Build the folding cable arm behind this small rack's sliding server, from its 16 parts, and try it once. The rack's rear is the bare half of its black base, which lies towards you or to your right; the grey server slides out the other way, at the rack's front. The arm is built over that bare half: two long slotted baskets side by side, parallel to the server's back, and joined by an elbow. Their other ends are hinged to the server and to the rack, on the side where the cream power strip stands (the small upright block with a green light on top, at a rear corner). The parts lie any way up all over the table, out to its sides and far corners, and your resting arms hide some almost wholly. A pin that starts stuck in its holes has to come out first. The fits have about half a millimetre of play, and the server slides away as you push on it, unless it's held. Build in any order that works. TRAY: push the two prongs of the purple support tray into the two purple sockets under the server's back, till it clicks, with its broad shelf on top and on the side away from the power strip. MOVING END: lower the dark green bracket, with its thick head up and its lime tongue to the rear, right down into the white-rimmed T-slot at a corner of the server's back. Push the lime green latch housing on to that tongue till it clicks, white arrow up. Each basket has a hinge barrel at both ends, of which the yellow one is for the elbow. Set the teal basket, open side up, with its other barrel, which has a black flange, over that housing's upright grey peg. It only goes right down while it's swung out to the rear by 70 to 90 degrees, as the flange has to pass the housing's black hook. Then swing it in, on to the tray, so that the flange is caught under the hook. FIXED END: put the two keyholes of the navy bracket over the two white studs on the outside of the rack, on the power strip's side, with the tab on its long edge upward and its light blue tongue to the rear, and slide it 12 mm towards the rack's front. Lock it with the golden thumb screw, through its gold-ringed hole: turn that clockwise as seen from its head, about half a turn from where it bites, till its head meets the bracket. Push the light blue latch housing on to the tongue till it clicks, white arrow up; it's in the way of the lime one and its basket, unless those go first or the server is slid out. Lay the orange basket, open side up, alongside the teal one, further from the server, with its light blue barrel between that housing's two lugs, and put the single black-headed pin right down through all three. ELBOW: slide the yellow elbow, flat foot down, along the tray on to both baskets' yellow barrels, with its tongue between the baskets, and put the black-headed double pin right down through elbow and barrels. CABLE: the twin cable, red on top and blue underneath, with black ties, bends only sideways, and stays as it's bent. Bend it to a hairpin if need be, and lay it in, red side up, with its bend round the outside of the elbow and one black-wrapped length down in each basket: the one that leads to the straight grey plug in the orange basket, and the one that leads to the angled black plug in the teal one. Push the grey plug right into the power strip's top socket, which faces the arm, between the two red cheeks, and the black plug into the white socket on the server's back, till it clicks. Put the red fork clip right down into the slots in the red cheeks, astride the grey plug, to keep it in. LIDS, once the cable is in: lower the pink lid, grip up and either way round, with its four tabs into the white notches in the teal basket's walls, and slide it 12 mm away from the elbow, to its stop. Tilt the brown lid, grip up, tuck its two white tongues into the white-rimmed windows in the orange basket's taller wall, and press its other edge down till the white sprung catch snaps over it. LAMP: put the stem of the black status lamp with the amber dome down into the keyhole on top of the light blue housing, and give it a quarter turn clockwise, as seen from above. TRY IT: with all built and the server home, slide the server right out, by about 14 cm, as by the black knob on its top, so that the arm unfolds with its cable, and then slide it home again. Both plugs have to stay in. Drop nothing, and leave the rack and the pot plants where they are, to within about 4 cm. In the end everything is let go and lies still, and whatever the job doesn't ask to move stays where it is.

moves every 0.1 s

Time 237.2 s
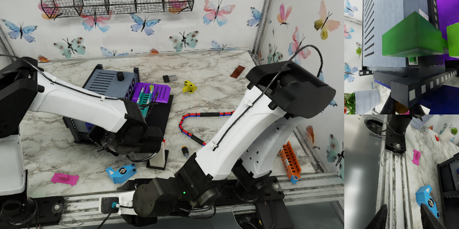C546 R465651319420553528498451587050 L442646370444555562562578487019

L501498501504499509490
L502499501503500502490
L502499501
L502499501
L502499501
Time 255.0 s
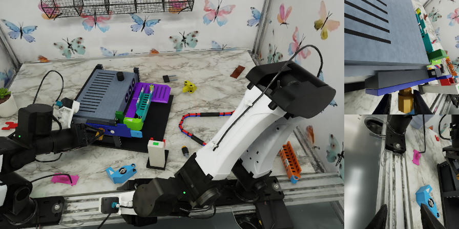C546 R465651319420553528498451587050 L441648372563550560574437475032

L505504492497505500500
L504505492497504500500
L502504494498503500500
L501503496
L500503498
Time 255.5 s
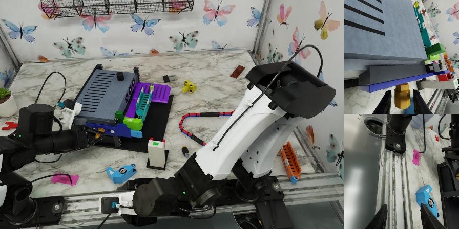C546 R465651319420553528498451587050 L443649370565551556572436474032

L499502500
L499501500
hold
L500502500500499505500
L500504500499498510500
L500503501499496514500
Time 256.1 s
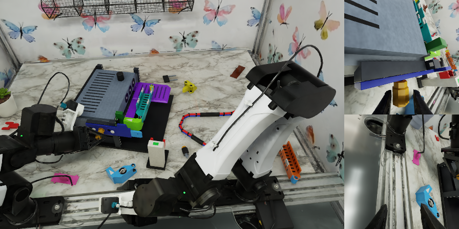C546 R465651319420553528498451587050 L444650368564554554574439473032

L498502504500494516500
L494503504500494512468
L492503505500494508468
L496500503501497503481
L496500502501497502481
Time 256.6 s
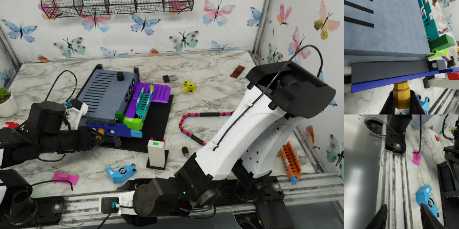C546 R465651319420553528498451587050 L444651369557561555581447475020

L496500502500498502481
L496500502
L497500502
L497500502
L498500502
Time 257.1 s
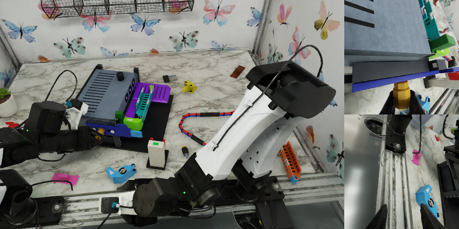C546 R465651319420553528498451587050 L444650368556562555582448475020

L498500502
L498500502
L498500502
L499500502
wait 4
L499500501496499501490
L499499500492500502490
L499497499489501502490
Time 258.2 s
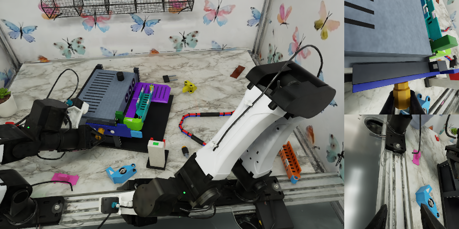C546 R465651319420553528498451587050 L443650368554566552583449477020

L500496499487501501490
L500497499490501506490
L499499500494500511490
L499500501499499517490
L497501502503499521490
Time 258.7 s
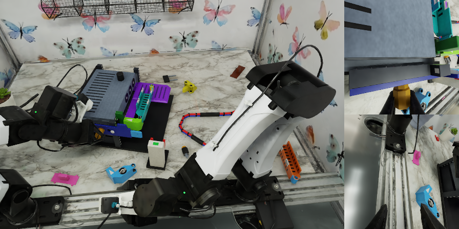C546 R465651319420553528498451587050 L443649368544578544590459482020

L497502503505499523490
L497501503505498523490
L497501503505498524490
L497501503505498523490
L497501502505498523490
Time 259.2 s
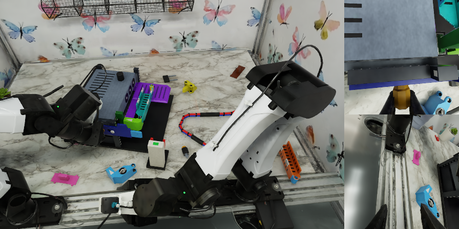C546 R465651319420553528498451587050 L442649368516586549598493480019

L497501502505498522490
L497501502505497522490
L497501502504497522490
L497501502505497522490
L497500501505498522490
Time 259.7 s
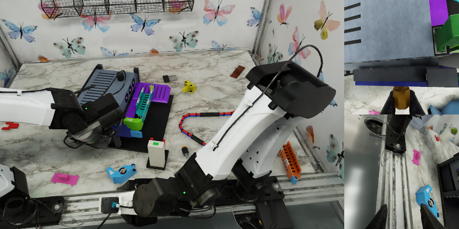C546 R465651319420553528498451587050 L441649369488584554594527480019

L497500501505498522490
L497500501505498522490
L497500501505498522490
L497500501505498522490
L497500501506498522490
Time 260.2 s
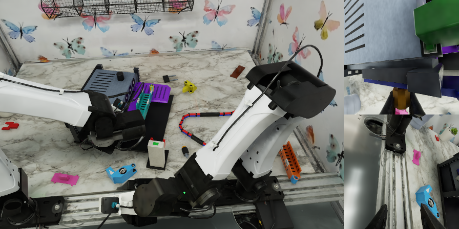C546 R465651319420553528498451587050 L441648369462573558580557481019

L497500501506498522490
L498500501505498515490
L498500500504498507490
L499501500502498501490
hold
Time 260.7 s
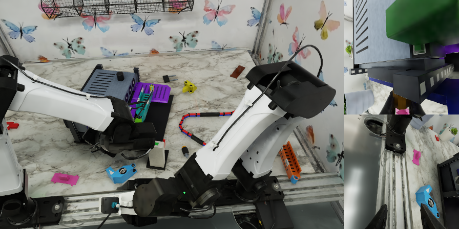C546 R465651319420553528498451587050 L441648369451564560571569484019

hold
L501501500502499500514
L500501500502500500514
L500501501501500501512
L497502497
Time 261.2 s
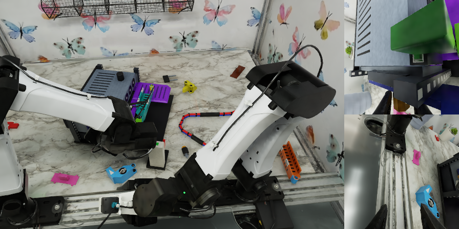C546 R465651319420553528498451587050 L442647370453562562572568487032

L495502496497500503500
L495501496497500502500
L495501496497500502500
L495501496497500502500
L496501496497500502500
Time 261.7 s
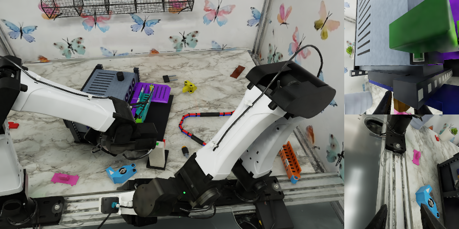C546 R465651319420553528498451587050 L441648370452562562571569487032

L497501496
L498501497
L499501498
hold
hold
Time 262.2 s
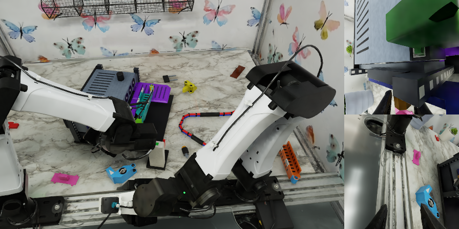C546 R465651319420553528498451587050 L441648369451563560571569485032

hold
hold
L500500500499500492500
L501500500498499484500
L503498500498499476500
L508496502498499471500
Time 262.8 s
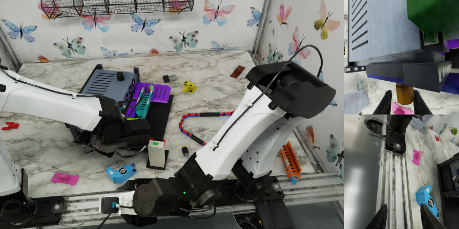C546 R465651319420553528498451587050 L439648368459570559578560483032

L509498504497499470500
L510501504497499470500
L511501505496500470500
L511500505497500470500
L511498505497500471500
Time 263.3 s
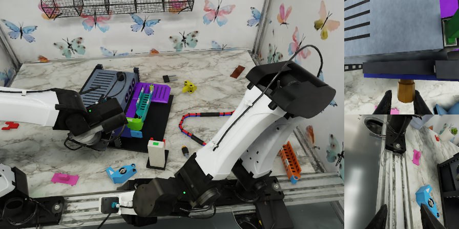C546 R465651319420553528498451587050 L439648367486583554595527483032

L510498505497500471500
L509498505497501472500
L509497505497501471500
L509495505498501472500
L508494506498500472500
